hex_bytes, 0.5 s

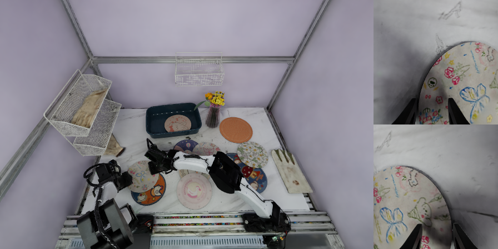R -174 857 396, -44 87 24, 84 30 45, 39. L -311 857 333, 7 86 51, 88 -29 38, 36. Camera 877, 0 77 64, 100 0 0

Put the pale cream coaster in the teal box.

7FE7D380680D8078039788348507987F78027FA9EE
